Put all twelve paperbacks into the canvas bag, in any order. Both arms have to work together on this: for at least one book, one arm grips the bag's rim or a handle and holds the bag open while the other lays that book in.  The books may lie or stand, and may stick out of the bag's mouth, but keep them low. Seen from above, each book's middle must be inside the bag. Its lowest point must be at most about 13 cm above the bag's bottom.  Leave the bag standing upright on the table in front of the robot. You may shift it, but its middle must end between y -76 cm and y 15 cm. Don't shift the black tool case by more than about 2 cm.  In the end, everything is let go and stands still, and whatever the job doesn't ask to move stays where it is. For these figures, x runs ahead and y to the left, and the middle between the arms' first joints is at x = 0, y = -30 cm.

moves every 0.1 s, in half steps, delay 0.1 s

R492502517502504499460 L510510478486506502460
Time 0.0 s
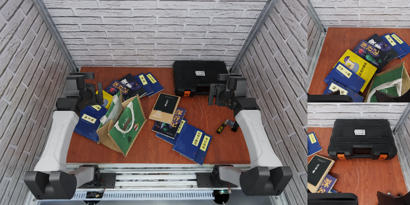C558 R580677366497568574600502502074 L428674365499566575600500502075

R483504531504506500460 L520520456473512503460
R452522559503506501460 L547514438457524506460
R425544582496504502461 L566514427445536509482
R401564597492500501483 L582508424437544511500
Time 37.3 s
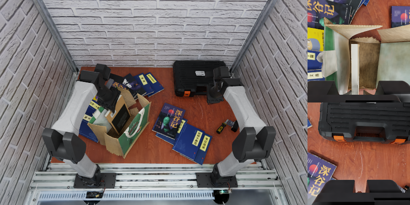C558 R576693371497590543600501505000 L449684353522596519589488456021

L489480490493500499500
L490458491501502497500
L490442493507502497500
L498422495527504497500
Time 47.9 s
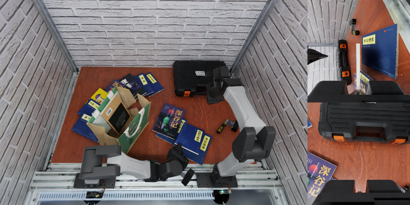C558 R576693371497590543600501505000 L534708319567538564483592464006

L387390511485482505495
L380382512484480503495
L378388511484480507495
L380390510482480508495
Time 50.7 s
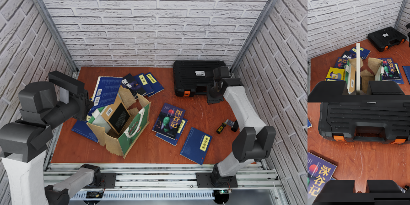C558 R576693371497590543600501505000 L446628331535548581591505458006

L511510495492506497495
L509510496492506497495
L509508496492506497495
L505504498495504498495
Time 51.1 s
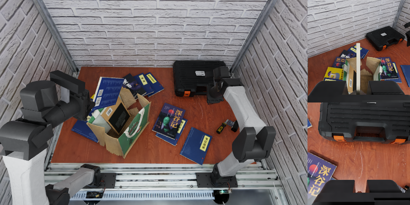C558 R576693371497590543600501505000 L447629330537549579590503456006

hold
hold
hold
hold
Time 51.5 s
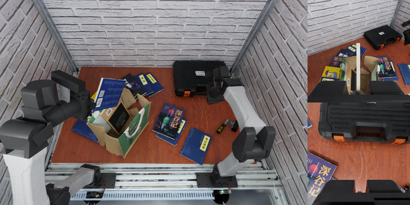C558 R576693371497590543600501505000 L448630330538551577589501455006

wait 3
L510498493497502493495
L523498488493506485495
L530504484486508478495
L534510483480508474495
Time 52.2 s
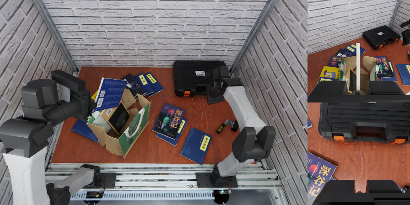C558 R576693371497590543600501505000 L450629329543551575588495453006

L526538490469506483495
L518564496462506493495
L509586505457504502495
L502604514456504509495
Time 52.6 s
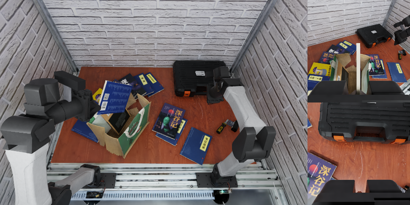C558 R576693371497590543600501505000 L452637329546559566587485453006

L497602517459504512495
L495598522464506512495
L491594524466506513495
L493586523471506513495
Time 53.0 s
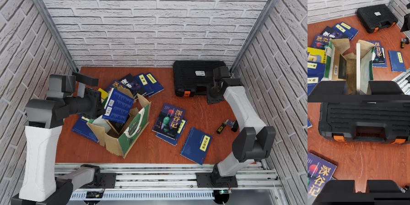C558 R576693371497590543600501505000 L451651333544574551587480455006

L493588529473508512495
L490592533475506513495
L489582534482506513495
L487582539485504511495
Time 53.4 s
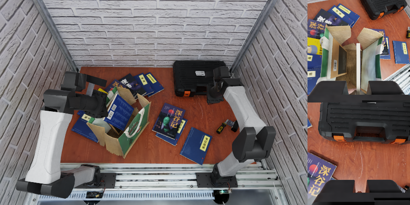C558 R576693371497590543600501505000 L451664336541583538586477455006

L484584542488504512495
L484570538491504510495
L484568533491504510495
L483562531494504511495
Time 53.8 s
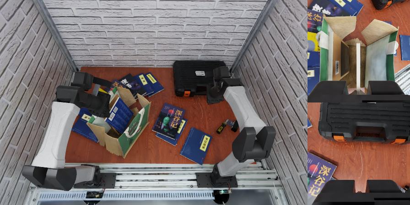C558 R576693371497590543600501505000 L449673341540586533586477455006

L484560527495504509495
L485558520493502510495
L485552515492502508495
L488544512494502507495
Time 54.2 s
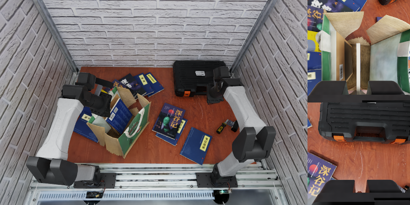C558 R576693371497590543600501505000 L448680344538588530586478455006

L489540509494500507495
L490538507494500507495
L490534502494500507495
L491534500492500506495
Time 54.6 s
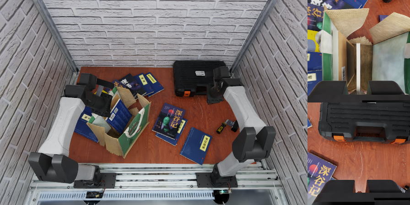C558 R576693371497590543600501505000 L447683345537588529587479455006

L489534496490500507495
L490536493489500505495
L490532493489500505495
L492526492492500506495
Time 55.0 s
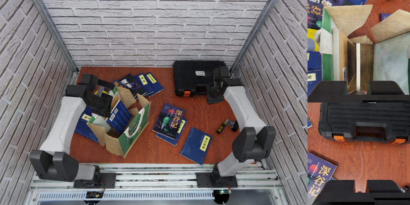C558 R576693371497590543600501505000 L447685345536589527587478455006

L493522494494500505495
L493520494494500505495
L495520494495500504495
L495520494495500504495
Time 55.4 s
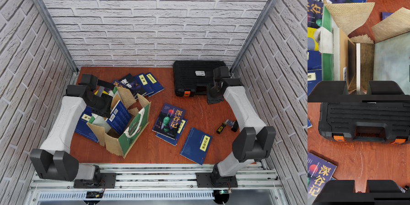C558 R576693371497590543600501505000 L447686345536589527587478455006

L495518494495500504495
L497510497
hold
hold
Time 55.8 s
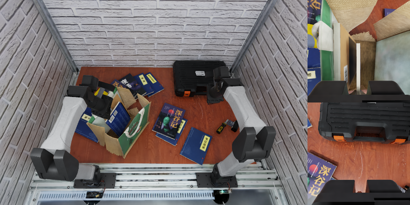C558 R576693371497590543600501505000 L446688345534590525587479456006

hold
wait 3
R483508510500486500500 L502500499499500498514
R465514520497474499500 L500500500499500498513
R423532543494450496500 L497496499497502499513
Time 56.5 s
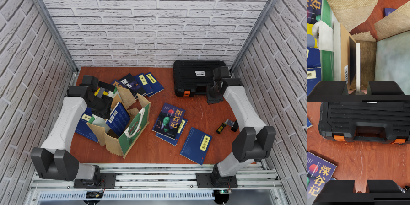C558 R574695372495591541599501511000 L446688345534590526587479456020

R389548565489432496500 L494492496
R367556575487420495500 L492486492495502498500
R363560572485416496500 L491476489493500499500
R377552563487424495500 L492452486497500497500
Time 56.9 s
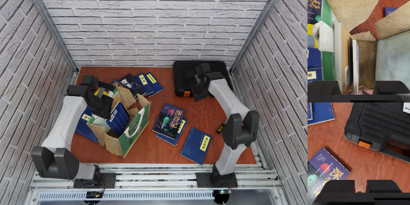C558 R552704385483594530588501548000 L445687345534591524587479455018

R390546558487430495500 L490432483501500497500
R409542556494444496500 L493404479514502496500
R424542556499454498500 L495386474524502494500
R452558539500470500500 L519390470532510499540
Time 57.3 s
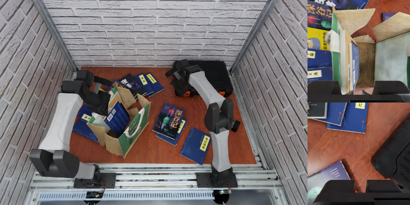C558 R536711396476594525571500570000 L444674346535588532587482453025

R471572528502480499500 L541400464537516503540
R490570507497490497500 L579434461533530510540
R498566495494494496500 L599464462528538514518
R498550495495496498500 L612484467525542517505
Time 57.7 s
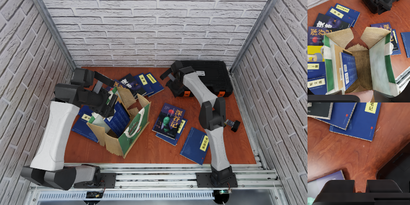C558 R535719397476595522568501573000 L458664340540583539574495433072

R497536497 L615494473526542519500
R496522502 L619502473529542516500
R495518502 L622508474531542515500
R496518500 L619538467529538511500
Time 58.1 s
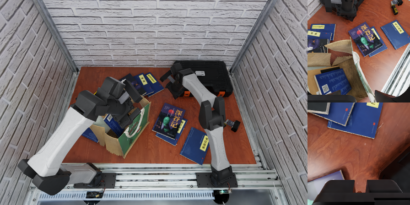C558 R535720397476595522568501573000 L478665332546581536551508415071

R497520499 L614560460529538511500
R497518497 L602590448526536510500
R497514499 L597594442527536507500
R497510497 L594594436528538503500
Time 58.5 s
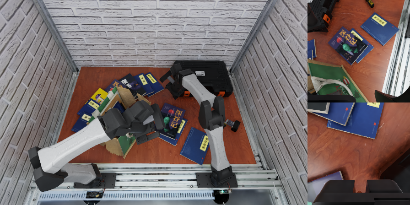C558 R535722397476595521567501574000 L497684318547583529521522405071

L598592435527540501500
L592592437524538505500
L586598438521538508500
L558580452516528511500
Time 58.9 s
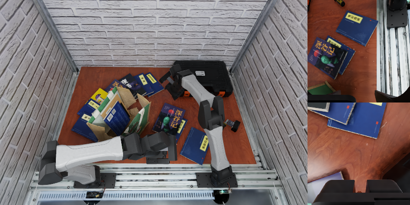C558 R534723397476595520567501574000 L508700305548584525498530404071

L530560465511520510500
L517524488508508503500
L508504503506502499500
L503498507
